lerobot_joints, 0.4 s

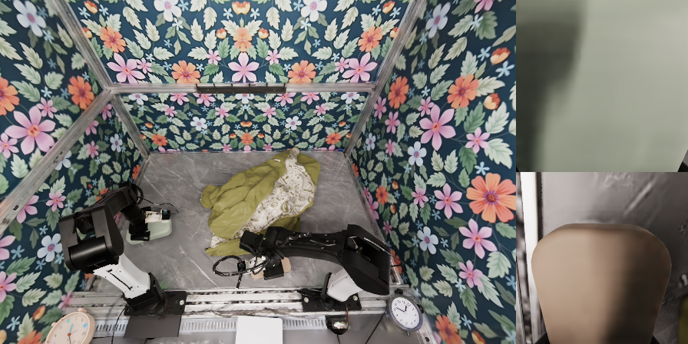R joints 64 86 50 -55 1 -35, 100 -99 32, -1 -4 -100, 99 17 -2, 56. L joints 21 98 60 -52 0 95, 263 411 24, -2 2 -100, -96 -27 2, 84. Camera -121 -42 857, 64 -2 -77, -2 -100 0
{"right_j1.pos": 63.9, "right_j2.pos": 86.4, "right_j3.pos": 49.8, "right_j4.pos": -54.8, "right_j5.pos": 0.7, "right_j6.pos": -34.8, "right_grip.pos": 60, "left_j1.pos": 21.2, "left_j2.pos": 98.2, "left_j3.pos": 59.7, "left_j4.pos": -51.7, "left_j5.pos": -0.5, "left_j6.pos": 95.1, "left_grip.pos": 91}

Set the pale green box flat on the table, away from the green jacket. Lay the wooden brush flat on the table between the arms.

{"right_j1.pos": 64.6, "right_j2.pos": 87.5, "right_j3.pos": 46.9, "right_j4.pos": -48.9, "right_j5.pos": 0.5, "right_j6.pos": -33.6, "right_grip.pos": 17, "left_j1.pos": 22.0, "left_j2.pos": 99.5, "left_j3.pos": 58.5, "left_j4.pos": -48.7, "left_j5.pos": 0.8, "left_j6.pos": 95.8, "left_grip.pos": 45}
